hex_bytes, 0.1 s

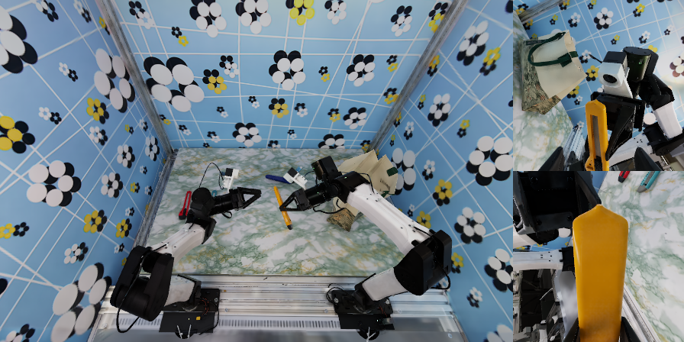R 98 631 358, -86 48 -14, 38 81 45, 27. L 3 610 400, 96 -9 26, 3 -91 -41, 54. Camera 885, 0 77 64, 100 0 0

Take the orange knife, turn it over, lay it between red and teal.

8257D78038578137E7D577F88268167C480881367F
